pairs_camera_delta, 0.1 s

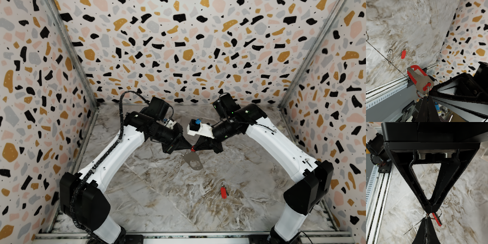R 52 96 730, -72 52 46, -5 -70 72, 2. L 22 89 729, 77 40 50, 60 -71 -37, 2. Camera 875, 2 -64 -77

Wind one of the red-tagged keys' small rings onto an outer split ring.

R: position x=+1 y=-1 z=+2 rotation rx=+0.8 ry=+0.9 rz=-0.2 grip=-2 | L: position x=+2 y=+0 z=-2 rotation rx=-0.4 ry=+1.0 rz=-0.1 grip=-2
